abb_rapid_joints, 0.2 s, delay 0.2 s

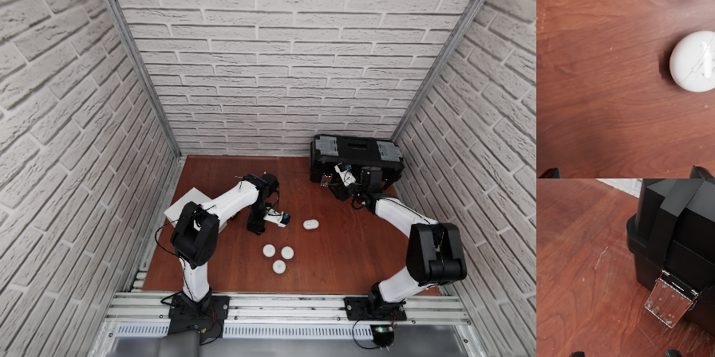R joints 3 91 56 0 -26 -19, 442 -214 149, 70 46 -54, 56 -83 2, 43. L joints -34 106 84 -68 5 70, 277 98 89, -6 -8 -100, -97 24 4, 72. Camera -121 81 877, 63 -1 -78, 0 -100 2
T_ROB_R: MoveAbsJ [2.9,90.8,55.7,-0.4,-25.8,-19.0], vmax, fine, tool0;
T_ROB_R: g_MoveTo 43.3;
T_ROB_L: MoveAbsJ [-33.5,106.2,84.5,-68.3,4.9,69.7], vmax, fine, tool0;
T_ROB_L: g_MoveTo 72.4;

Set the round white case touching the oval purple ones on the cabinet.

T_ROB_R: MoveAbsJ [-3.4,95.3,58.9,-1.1,-33.0,-22.2], vmax, fine, tool0;
T_ROB_R: g_MoveTo 43.6;
T_ROB_L: MoveAbsJ [-41.1,100.0,74.9,-62.2,5.0,60.0], vmax, fine, tool0;
